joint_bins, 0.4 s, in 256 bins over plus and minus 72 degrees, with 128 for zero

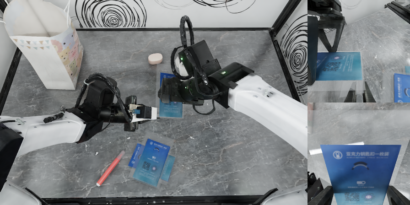R joints 32 94 72 -38 -9 31, 330 -66 152, 34 39 -86, 12 -92 -37, 79. L joints -33 98 41 25 46 47, 277 -12 119, 11 -92 -37, -93 3 -36, 10. Camera 3 1 721, 47 -1 -88, 0 -100 1

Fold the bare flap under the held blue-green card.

128 128 128 128 128 128 177 128 128 128 128 128 128 0
